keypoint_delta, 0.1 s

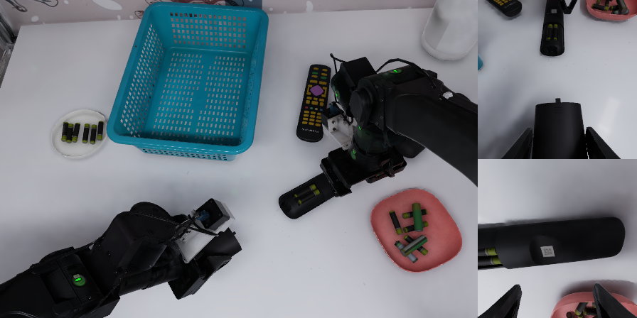R 183 674 311, 2 100 -5, 91 0 40, 71. L -61 646 190, 63 67 39, 54 -1 -84, 50. Camera 724, -3 88 47, 100 3 0

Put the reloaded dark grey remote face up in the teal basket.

R513485518484501557507500460 L522504516495499508506499491
